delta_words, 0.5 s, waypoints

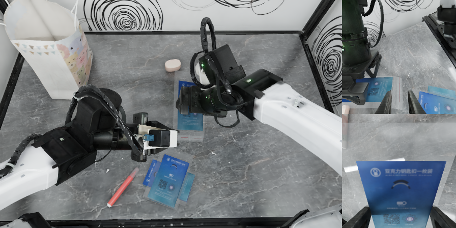R 68 570 328, -39 86 34, 92 37 12, 79. L 12 511 209, 91 39 14, -2 39 -92, 23. Camera 721, 1 88 47, 100 -1 0

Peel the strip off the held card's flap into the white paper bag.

R close 14 L left 31 down 42 away 22 ccw 7 tipleft 19 open 1
